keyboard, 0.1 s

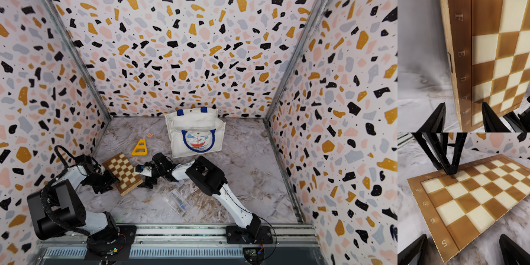R -300 867 417, -90 44 -5, -10 -10 99, 88. L -418 843 368, 27 93 24, 71 -37 60, 45. Camera 884, 1 76 65, 100 -2 0

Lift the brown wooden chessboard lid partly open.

R> a4 w1 L> d1 w2 x1
